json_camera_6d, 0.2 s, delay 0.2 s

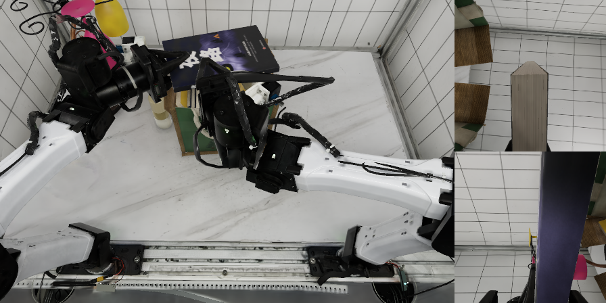R -37 -147 551, -29 -83 48, 0 50 86, 51. L -88 -185 587, 83 -46 30, 0 -56 -83, 12. Camera 752, 0 -49 -87
{"right": {"position": [-0.037, -0.147, 0.551], "rotation": [0.956, -0.255, 0.143, 0.004, 0.502, 0.865], "gripper": 0.051}, "left": {"position": [-0.088, -0.185, 0.587], "rotation": [-0.551, -0.692, 0.467, -0.005, -0.557, -0.831], "gripper": 0.012}}

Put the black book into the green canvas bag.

{"right": {"position": [-0.020, -0.097, 0.546], "rotation": [0.954, -0.288, 0.080, 0.088, 0.526, 0.846], "gripper": 0.053}, "left": {"position": [-0.096, -0.208, 0.585], "rotation": [-0.489, -0.762, 0.424, 0.072, -0.519, -0.851], "gripper": 0.000}}
